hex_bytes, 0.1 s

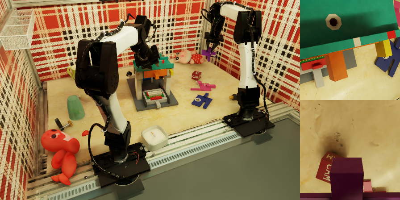R 350 455 1158, -9 99 14, 97 12 -23, 18. L 17 399 828, 38 77 52, 90 -43 -2, 30. Camera 640, 0 58 82, 100 0 0

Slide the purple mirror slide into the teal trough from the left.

79B7B077683480E78FFFF80D81A7D47767BA7F3AE1
